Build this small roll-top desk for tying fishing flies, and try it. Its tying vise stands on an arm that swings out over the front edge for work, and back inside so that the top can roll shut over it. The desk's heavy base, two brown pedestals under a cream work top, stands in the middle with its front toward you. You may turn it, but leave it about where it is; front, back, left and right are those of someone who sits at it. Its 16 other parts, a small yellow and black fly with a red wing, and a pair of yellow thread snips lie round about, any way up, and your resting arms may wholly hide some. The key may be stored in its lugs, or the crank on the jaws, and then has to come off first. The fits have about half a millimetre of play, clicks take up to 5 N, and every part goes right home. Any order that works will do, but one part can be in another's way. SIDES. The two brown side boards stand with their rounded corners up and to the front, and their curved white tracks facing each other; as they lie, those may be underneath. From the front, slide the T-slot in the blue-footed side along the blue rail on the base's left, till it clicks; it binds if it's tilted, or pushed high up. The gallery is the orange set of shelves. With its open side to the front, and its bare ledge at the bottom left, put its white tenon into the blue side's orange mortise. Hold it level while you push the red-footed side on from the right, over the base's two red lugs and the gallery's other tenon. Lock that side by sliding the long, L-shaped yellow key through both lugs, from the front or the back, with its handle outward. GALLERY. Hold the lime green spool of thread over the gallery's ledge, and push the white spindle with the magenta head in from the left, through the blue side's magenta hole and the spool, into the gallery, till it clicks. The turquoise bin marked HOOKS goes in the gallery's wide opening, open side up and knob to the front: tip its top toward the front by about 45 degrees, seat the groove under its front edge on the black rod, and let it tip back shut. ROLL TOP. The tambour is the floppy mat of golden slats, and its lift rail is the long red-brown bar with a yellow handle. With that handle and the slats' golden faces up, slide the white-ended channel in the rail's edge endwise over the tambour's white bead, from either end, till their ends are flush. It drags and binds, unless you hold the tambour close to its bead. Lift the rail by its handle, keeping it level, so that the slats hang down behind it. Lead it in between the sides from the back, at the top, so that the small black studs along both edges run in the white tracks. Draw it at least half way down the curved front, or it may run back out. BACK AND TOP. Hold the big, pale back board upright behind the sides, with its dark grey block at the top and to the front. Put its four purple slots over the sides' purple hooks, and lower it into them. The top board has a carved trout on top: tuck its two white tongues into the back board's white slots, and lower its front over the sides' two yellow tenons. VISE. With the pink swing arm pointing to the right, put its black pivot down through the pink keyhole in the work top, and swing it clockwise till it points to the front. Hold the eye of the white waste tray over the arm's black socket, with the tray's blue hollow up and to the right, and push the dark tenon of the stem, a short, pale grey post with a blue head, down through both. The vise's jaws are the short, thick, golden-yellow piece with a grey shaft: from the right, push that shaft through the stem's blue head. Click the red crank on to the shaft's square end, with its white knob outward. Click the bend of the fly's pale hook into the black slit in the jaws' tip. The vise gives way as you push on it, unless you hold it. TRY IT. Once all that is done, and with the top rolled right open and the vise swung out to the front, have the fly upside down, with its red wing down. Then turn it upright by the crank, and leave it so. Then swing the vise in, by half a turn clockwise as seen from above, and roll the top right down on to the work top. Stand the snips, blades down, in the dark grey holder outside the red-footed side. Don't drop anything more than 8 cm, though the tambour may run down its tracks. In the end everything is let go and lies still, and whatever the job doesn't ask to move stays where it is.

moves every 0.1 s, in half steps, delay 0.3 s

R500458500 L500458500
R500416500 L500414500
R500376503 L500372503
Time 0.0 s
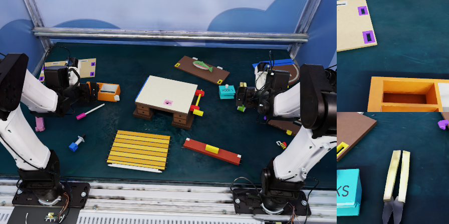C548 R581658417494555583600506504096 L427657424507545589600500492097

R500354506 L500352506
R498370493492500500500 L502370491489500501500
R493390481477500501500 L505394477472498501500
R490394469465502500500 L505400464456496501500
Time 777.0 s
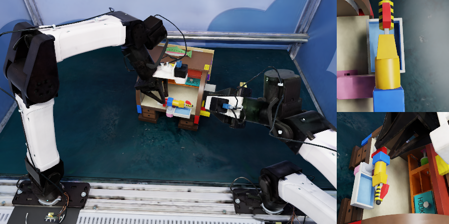C548 R532622370425537555515429569039 L504637386546588488471502404029

R493500505480504498500 L419490491496480507500
R490496505479504497500 L406498499495474509500
R492496503483504498500 L429502501496478507500
R492496503483504498500 L428502505498476509500
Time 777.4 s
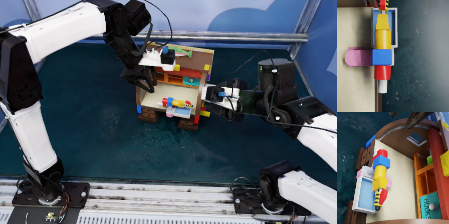C548 R531621371426544551515436576039 L495626385549587494477506403029

R493498505481504497500 L423504511498472509500
R492494506479504497500 L410504519499466510500
R488496508479504497500 L403502520499462510500
R488498505477506495500 L403502518499462510500
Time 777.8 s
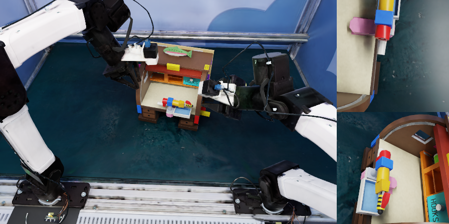C548 R529621373427549548515444581039 L482622387549587501490507401029

R488500505480506495500 L410504516499464510500
R488498505478506494500 L409508512499462510500
R488500508478506494500 L407508510498460509500
R489500506478506494500 L413510507498464509500
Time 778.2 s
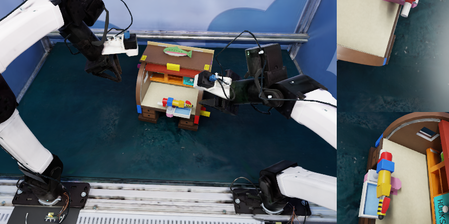C548 R527620374429555544515451586039 L469619390548587512507510401029

R488502505478506494500 L412508504498462509500
R486502504477506493500 L411512500498460509500
R486502504478506494500 L418514498496464507500
R486504506477506493500 L416512494496462507500
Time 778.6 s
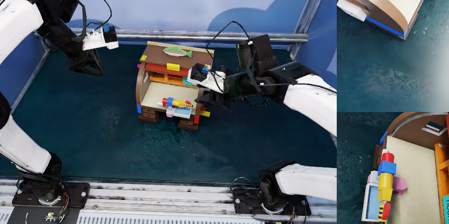C548 R525621377432562539516461591039 L454616393543587525527514405029

R486508506477506493500 L413512492496460507500
R486506504480506493500 L422514488496464507500
R486508504478506491500 L418514483496462507500
R485508502477506490500 L417514479497460506500
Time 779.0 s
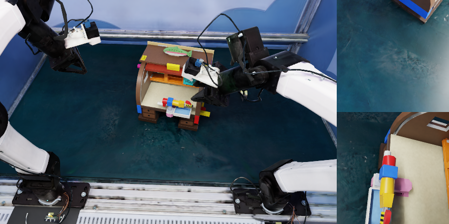C548 R522622378434567534516469594039 L443614394537587534542517411029

R486506504481506491500 L424516480496464504500
R485512502480506490500 L422516476496462504500
R485514502475506489500 L421514471496460504500
R486510504480506490500 L432518474495464506500
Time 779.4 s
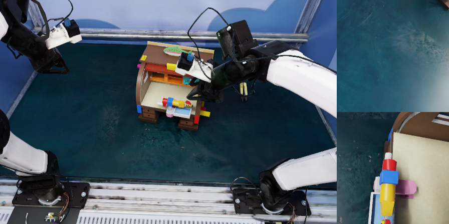C548 R519623380437572529518477596039 L430613392528586543558520421029

R485514502478506488500 L432516471496462504500
R486516498478506488500 L433518469496462504500
R487512499482506490500 L435518474494464503500
R490514499482506490500 L444518476496464504500
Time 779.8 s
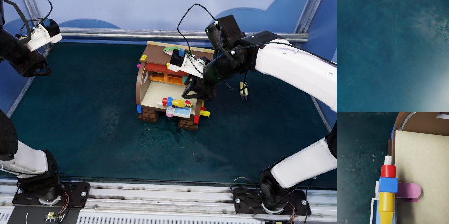C548 R516625382442578523519486597039 L419611387517585550572524435029

R493512496485506489500 L452518481496468502500
R491510498487504491500 L452518481496468502500
R493510496488504492500 L456516489497470503500
R493510496487504491500 L460516499497470503500
